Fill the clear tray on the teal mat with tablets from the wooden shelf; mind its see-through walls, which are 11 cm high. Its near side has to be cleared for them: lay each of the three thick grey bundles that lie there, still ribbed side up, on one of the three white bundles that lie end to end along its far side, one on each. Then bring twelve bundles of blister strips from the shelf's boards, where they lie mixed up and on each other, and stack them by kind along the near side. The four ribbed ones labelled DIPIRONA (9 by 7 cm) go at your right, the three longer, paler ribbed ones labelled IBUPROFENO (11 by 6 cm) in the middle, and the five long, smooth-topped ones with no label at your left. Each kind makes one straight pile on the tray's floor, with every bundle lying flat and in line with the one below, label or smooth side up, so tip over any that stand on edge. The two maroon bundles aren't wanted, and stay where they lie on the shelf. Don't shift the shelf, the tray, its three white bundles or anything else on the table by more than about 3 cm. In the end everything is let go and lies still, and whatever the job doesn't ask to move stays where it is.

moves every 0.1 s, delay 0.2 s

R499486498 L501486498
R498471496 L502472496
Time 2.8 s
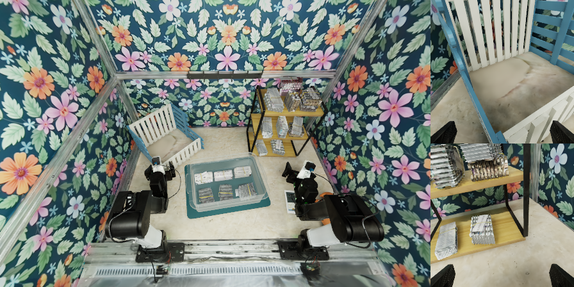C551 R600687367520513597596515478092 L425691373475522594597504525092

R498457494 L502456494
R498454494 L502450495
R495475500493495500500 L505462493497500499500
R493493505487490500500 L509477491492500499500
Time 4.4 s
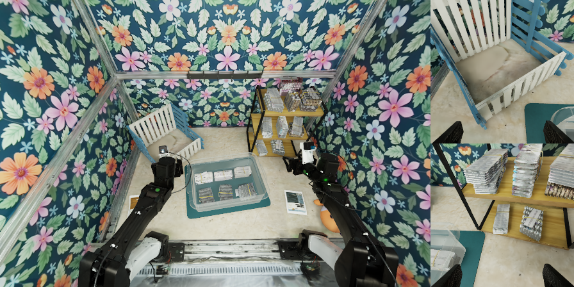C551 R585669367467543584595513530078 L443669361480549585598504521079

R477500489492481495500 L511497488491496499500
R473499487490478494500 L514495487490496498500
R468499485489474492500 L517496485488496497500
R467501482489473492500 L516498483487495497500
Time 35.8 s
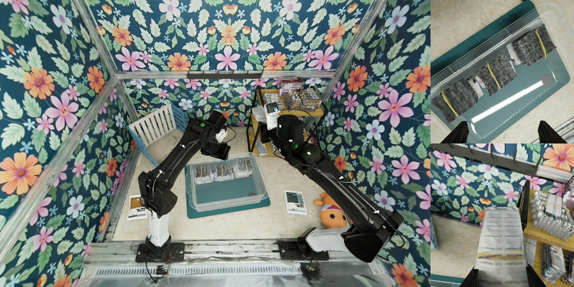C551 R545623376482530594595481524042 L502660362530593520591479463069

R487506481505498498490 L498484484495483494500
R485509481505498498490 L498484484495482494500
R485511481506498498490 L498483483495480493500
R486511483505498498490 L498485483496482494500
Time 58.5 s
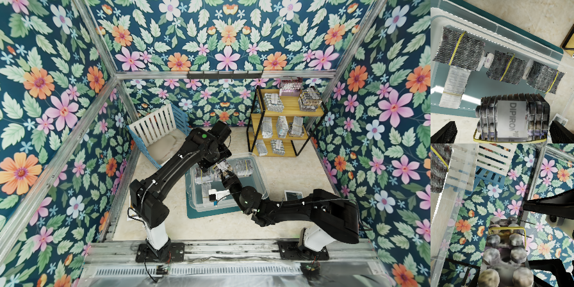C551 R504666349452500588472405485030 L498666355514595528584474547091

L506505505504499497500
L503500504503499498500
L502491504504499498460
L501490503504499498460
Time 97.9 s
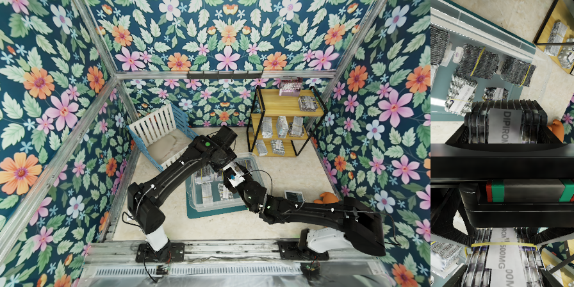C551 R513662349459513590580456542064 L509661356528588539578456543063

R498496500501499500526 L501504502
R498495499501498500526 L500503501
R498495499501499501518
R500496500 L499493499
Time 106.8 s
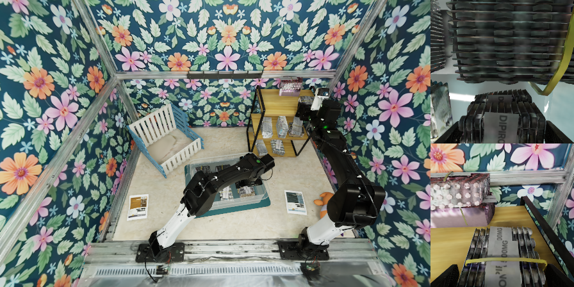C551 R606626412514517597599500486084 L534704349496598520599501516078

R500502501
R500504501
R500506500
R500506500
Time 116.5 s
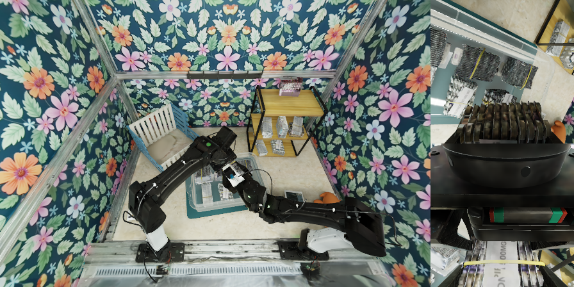C551 R512661349459514590579456543087 L509664357526588538579457544064

L500494498
L500494498
R506500487 L496493503
R514501474 L493493509500500497490
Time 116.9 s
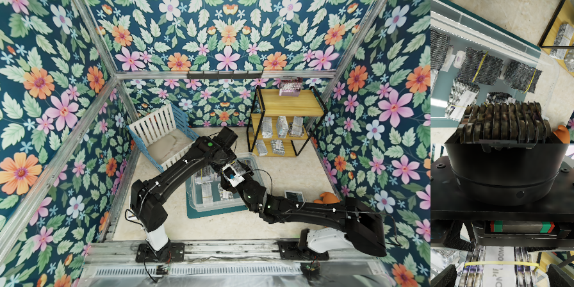C551 R512661349459514590579456543088 L508665358525589539579458544064

R515502475 L494493508
R528508490498503500500 L497494512500501499490
R538514506497505500500 L503495514500503501490
R546519511496505500500 L506497518500504503490
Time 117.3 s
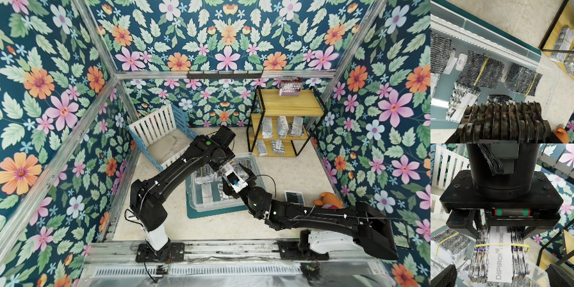C551 R515657341456510589579458544088 L506665360525589539578458546064

R537517510496504501500 L504503515498504504490
R532514512496503503500 L504509509497504506490
R531515515496503504500 L505511505497505507490
R536517519496504505500 L507511505497506508490
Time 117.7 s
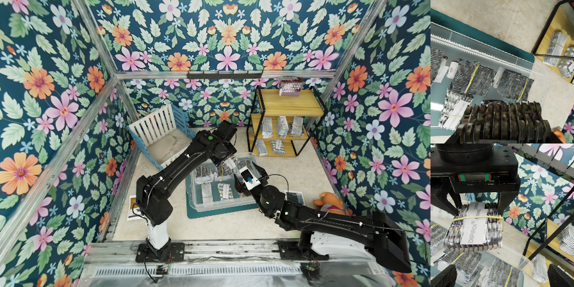C551 R528658345463510592584460537088 L509664365525589539580458544064

R528515514496502504500 L505509505498505508490
R524512515497502506469 L508511500498506509490
R525510518497503508469 L510512495498507510490
R531510522498505510483 L512514494497508511490
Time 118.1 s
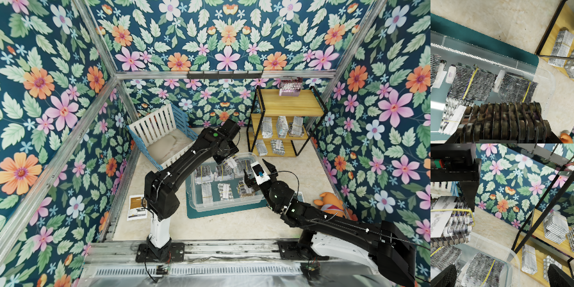C551 R540660352470510595588464532074 L511666367521590537583464542064

R524508517498504509500 L508513495497506510490
R522506518499504510500 L508515492497506510490
R523506521500504511500 L509515489498507511490
R530508527500507511500 L514516486498508512490
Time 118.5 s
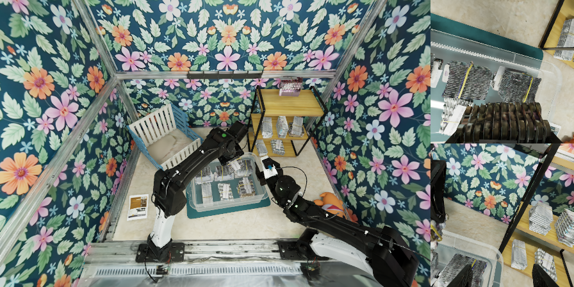C551 R549661358477508597593471525058 L516670366517592534588470537063

R523509521499505509500 L512514488498507510490
R520507520500504510500 L511516487498506511490
R522505522501505511500 L510517486498506512490
R529506528502508512500 L514517484498507512490
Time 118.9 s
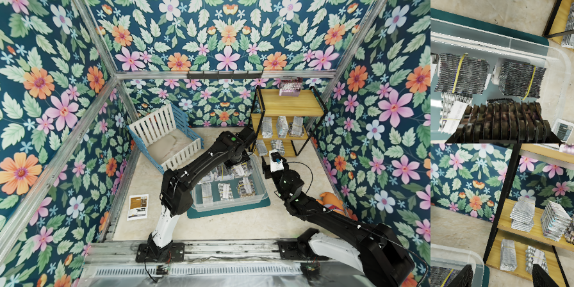C551 R559662366486507599596479516058 L522674362512594532592478531063

R523503522502506510500 L510516485498506511490
R522497523504505510500 L508517485497506511490
R523492526506505511500 L507517486497505511490
R529493532506507511500 L510519485497506511490
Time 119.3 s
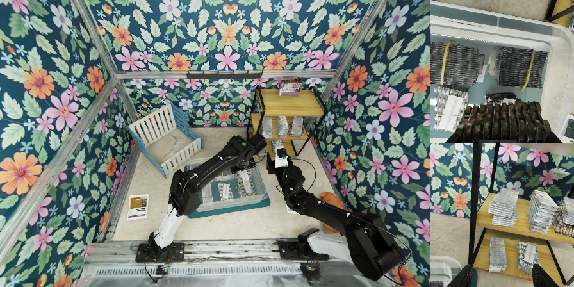C551 R568665373495507600599486506058 L528678357507595531596485525063

R522496525505505509500 L507517486497505510490
R520495524505504508500 L504519486496505510490
R519494524505503507500 L501517489496504509490
R520495526504502507500 L501517491497503509490
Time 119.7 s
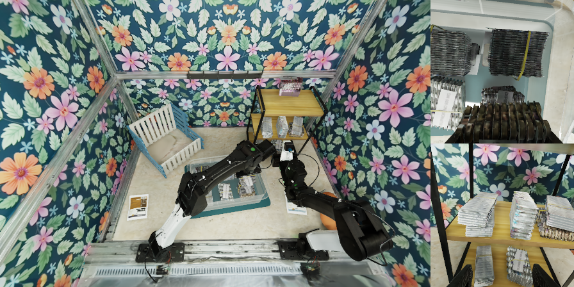C551 R577665382503504600600492497058 L533682353503596529598491520063

R520497523503502506500 L501516491497503508490
R515499519502501505500 L500515491497503508490
R507501513502500504500 L497511493497502506490
R503502512501499503500 L495512497496501505490
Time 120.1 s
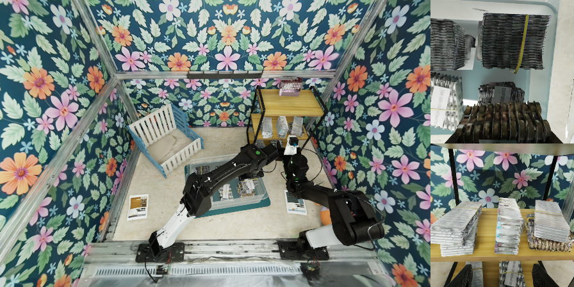C551 R584663389508501600600497492058 L535686351500596527598495517063

R501502512501499503500 L493514498496501505490
R502501513 L493516499495500505490
R503502512 L493519498494501504490
R503503511 L494521498494501504490
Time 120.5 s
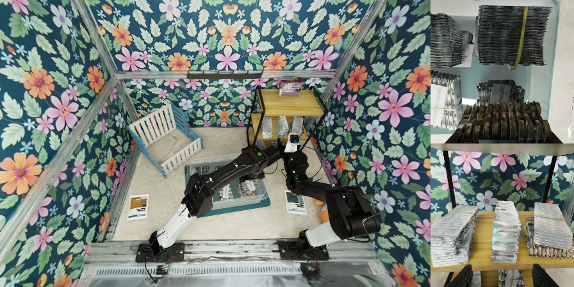C551 R584663392508500600600498492058 L536686350500596527598496517063

R502504511 L494522498493501504490
R502504512 L495519499494500503490
R502505509 L495516499495501503490
R503505506 L494516498495501503490
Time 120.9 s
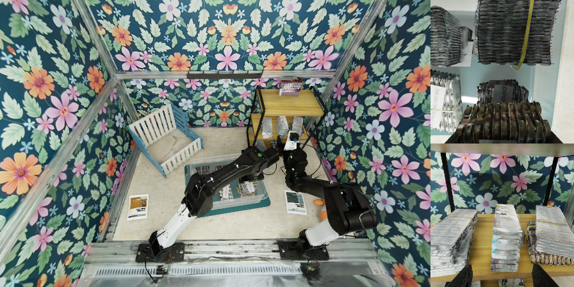C551 R584663395508500600600499492058 L536689350499597524599497517063

R503505504 L494514498495501503490
R503504503 L494511498496501503490
R502504503 L495508499496501503490
R502504503 L494508498496501503490
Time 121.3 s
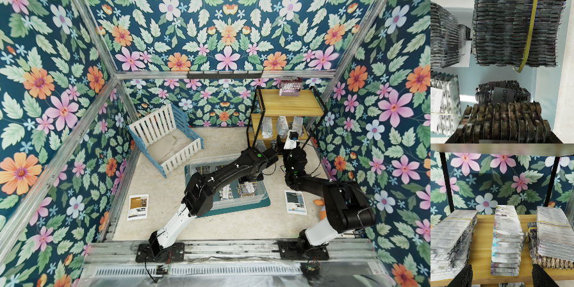C551 R584663395508500600600499492058 L536691350499597523599497517063

R502504503 L494508498496500503490
R501503502 L495506498497500503490
L497504498
L498502498
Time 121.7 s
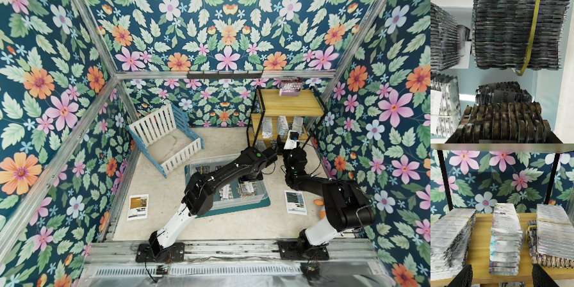C551 R585664396508501600600500492058 L535693351498598521599498517063

L500498499
L501496500
L502495500
L502497500
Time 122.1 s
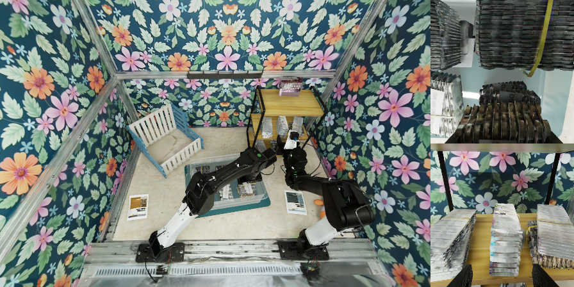C551 R585664396507500600600500493058 L534694350496598520599501516063

L501498500
hold
hold
R498501504500502500500 L500504500
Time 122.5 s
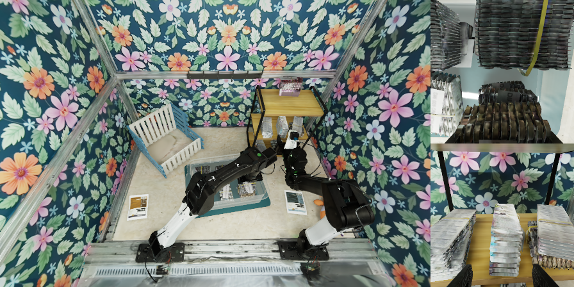C551 R585664396507500600600500493058 L534693350497598520599500516063

R497502508500504500500 L500508500
R499504515500504500500 L499510500
R502504519500503500500 L500509501
R504503521500502500489 L501504502
R505501519500502500489 L501502501
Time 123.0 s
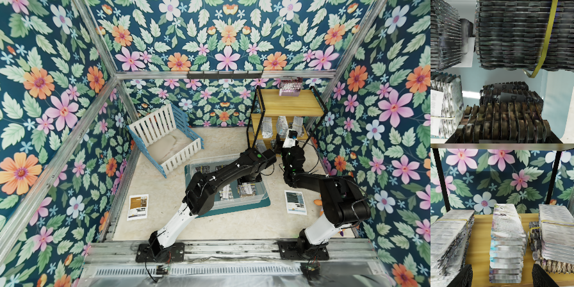C551 R584665401509500600600500491058 L534696350495598519599502516063

R505500516500502500494 L501502501
R504501513
R503503510
R503504509
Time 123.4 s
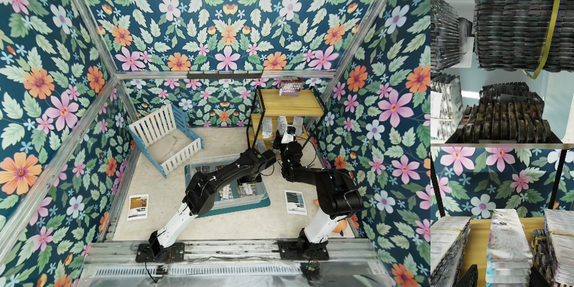C551 R585665407511499599599501489048 L534696350495598519599502516063

R503505508
R503505508
R504508505
R504510502497500499500
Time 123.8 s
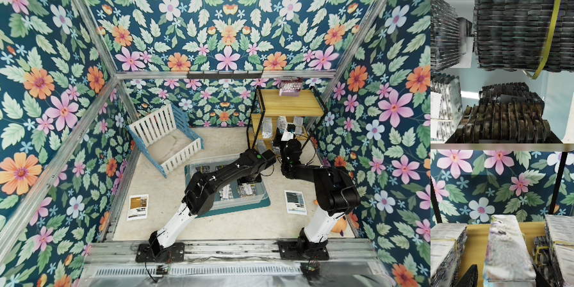C551 R586664410511498599599501489048 L534697350496598519599501516063

R503511500497500499500 L500500501501500499516
R502509500 L500500501501500499516
R500508500 L500499501501500499511
R500507499 L501492501
